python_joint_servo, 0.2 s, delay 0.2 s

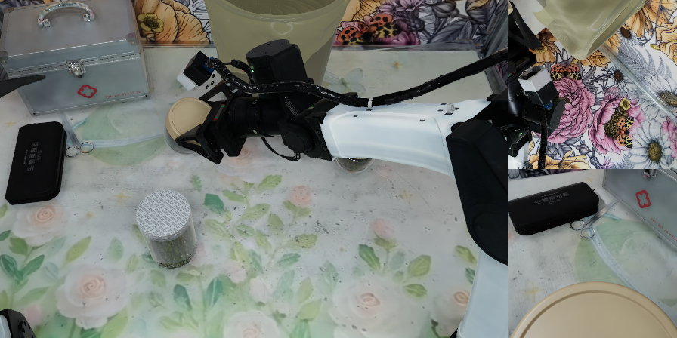R joints 40 107 70 8 -27 -16, 355 88 173, 32 84 -44, 94 -34 4, 82. L joints 24 78 86 -66 70 -75, 309 267 372, 55 -79 -29, 66 19 73, 94. Camera -120 -3 704, 58 -1 -81, 0 -100 1
right.servo_j([0.696, 1.868, 1.225, 0.134, -0.469, -0.280])
right.gripper.move(0.082)
left.servo_j([0.422, 1.362, 1.502, -1.154, 1.221, -1.302])
left.gripper.move(0.094)

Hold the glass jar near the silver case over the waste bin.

right.servo_j([0.680, 1.696, 1.063, 0.402, -0.373, -0.156])
right.gripper.move(0.061)
left.servo_j([0.305, 1.288, 1.316, -1.100, 1.254, -1.275])
